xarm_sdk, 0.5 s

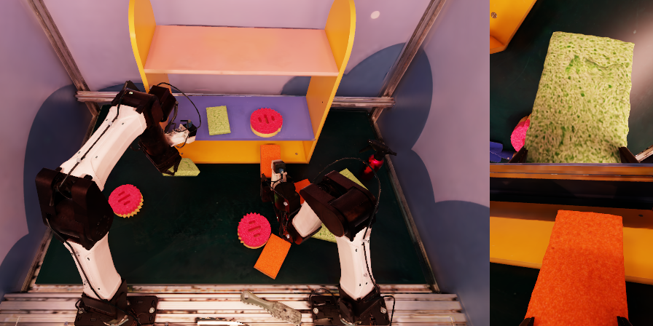R 409 -119 41, 95 17 -28, 17 -99 -1, 57. L 354 199 180, 4 -5 -100, -75 -66 1, 62. Camera -104 -4 857, 57 -2 -82, 0 -100 3
right.set_servo_cartesian([409.0, -118.9, 41.3, -177.9, -73.7, 7.8])
right.set_gripper_position(500)
left.set_servo_cartesian([353.5, 199.2, 179.9, 179.6, -3.8, -48.5])
left.set_gripper_position(535)

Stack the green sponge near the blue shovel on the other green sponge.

right.set_servo_cartesian([408.2, -139.5, 56.1, -178.4, -76.0, 5.7])
right.set_gripper_position(376)
left.set_servo_cartesian([364.7, 152.2, 179.2, 194.4, -6.6, -32.9])
left.set_gripper_position(382)
